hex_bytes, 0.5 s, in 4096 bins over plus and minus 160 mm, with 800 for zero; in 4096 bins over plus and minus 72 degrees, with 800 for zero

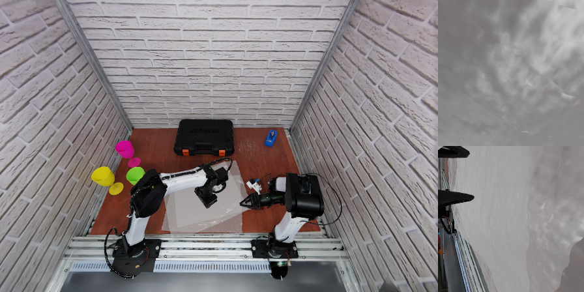R 131 845 309, -91 41 -5, 40 90 15, 35. L -64 858 330, -10 99 -7, 62 1 -79, 60. Camera 891, 1 78 63, 100 -1 0

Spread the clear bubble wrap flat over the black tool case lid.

7FF7FD7F87F97FD8029E97FE7FF7FE8008008005C3
